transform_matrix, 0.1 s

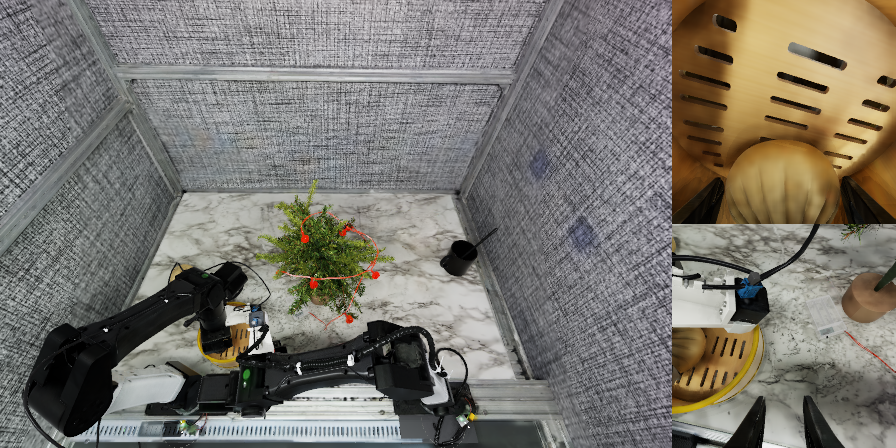R 98 104 121, 72 12 -69, 18 -98 2, 27. L 144 257 55, -6 16 -99, -93 -36 0, 85. Camera -138 -51 860, 64 -1 -77, -1 -100 1
right matrix: 0.673 0.176 0.718 0.098 0.133 -0.984 0.116 0.104 0.727 0.017 -0.686 0.121; gripper: 0.027
left matrix: 0.358 -0.932 -0.059 0.144 -0.918 -0.363 0.159 0.257 -0.170 -0.003 -0.985 0.055; gripper: 0.085

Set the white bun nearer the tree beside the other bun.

right gripper: 0.028
left matrix: 0.347 -0.935 -0.076 0.141 -0.920 -0.355 0.167 0.259 -0.183 0.012 -0.983 0.050; gripper: 0.080
